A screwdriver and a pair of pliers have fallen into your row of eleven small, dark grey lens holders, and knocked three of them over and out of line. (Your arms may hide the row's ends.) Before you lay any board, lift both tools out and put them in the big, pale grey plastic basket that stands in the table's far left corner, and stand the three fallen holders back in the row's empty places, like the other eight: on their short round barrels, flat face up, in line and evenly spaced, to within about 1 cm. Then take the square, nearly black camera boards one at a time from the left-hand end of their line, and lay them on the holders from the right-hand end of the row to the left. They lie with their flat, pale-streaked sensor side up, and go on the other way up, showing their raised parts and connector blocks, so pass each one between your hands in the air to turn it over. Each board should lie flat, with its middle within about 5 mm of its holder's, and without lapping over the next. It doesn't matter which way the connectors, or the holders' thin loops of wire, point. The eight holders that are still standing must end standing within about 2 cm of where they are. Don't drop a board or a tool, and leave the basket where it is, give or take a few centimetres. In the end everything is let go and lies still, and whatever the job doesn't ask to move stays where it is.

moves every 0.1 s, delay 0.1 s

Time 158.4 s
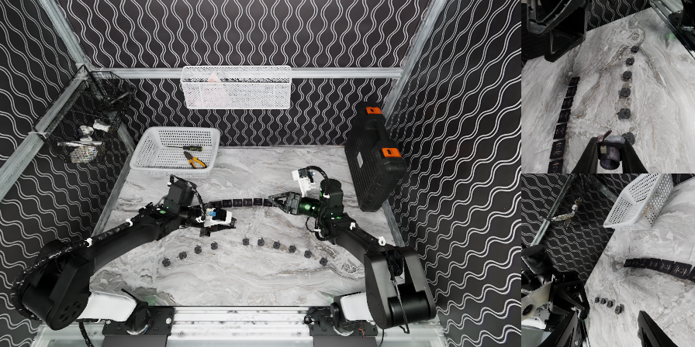C551 R506667359407516533531581549057 L477676344591540508495532405022

R476486489497485509500 L499455527513507472500
R477486488497485508500 L501458525513507475500
R471486488497482509500 L508464516513508478500
R467485489496481510500 L512471509512508482500
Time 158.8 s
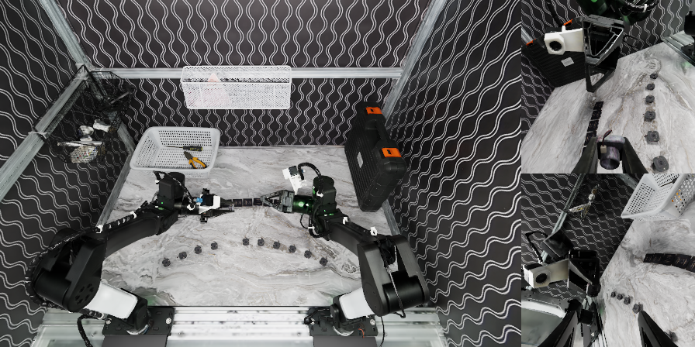C551 R499664357402509519518585550057 L478667352598516506500538408022

R471488491497483508500 L512477504511507486500
R476491492497487506500 L511481501510505490500
R480491494499491505500 L510483499509504492500
R481493495499493504500 L509486499508503493500
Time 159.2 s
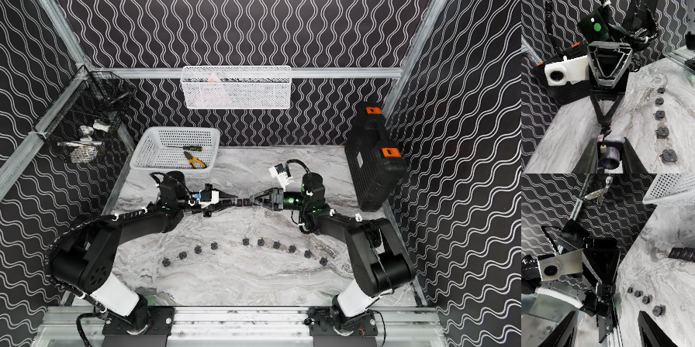C551 R490662355400503505505587548057 L481664354600506502499543410022

R483496496499494503500 L508489500506502494500
R489497498499496502500 L505491501505501496500
R491498499 L503492501505500497500
R491499499 L502492501505500497500
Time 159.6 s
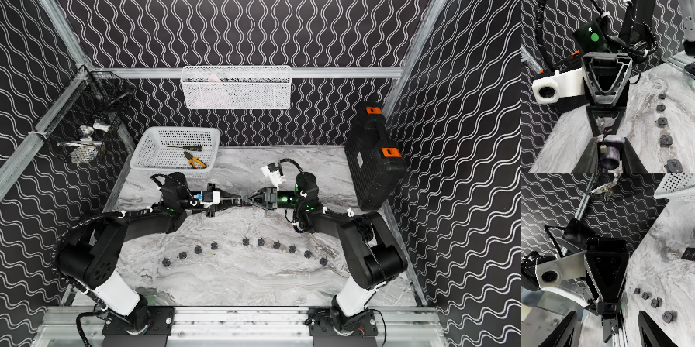C551 R486662355400501501501588548057 L483663353600503500499544410022

R489500499 L502493502505500498500
R490500500 L501494502504500498500
R491501501 L501495502504500498500
R492501502 L501495502503500498500
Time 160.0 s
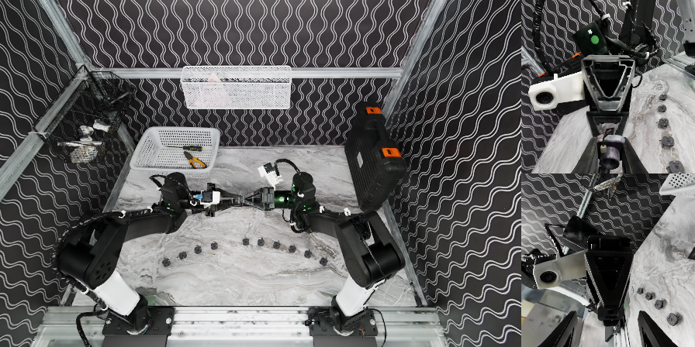C551 R483661354400500498499587548057 L483663353600502500499546411022

R494502503 L501496502
R496501503 L501496501
R498501503 L501497501
R498501503 L501498501
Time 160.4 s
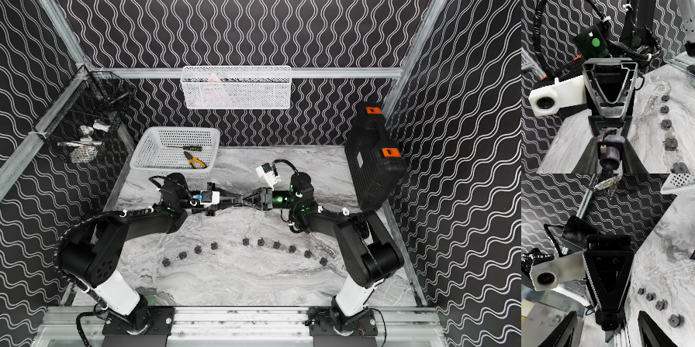C551 R483661353400500498499588548057 L483662353600501500499547412022

R498501503
R498501503
R498501502
R498501501
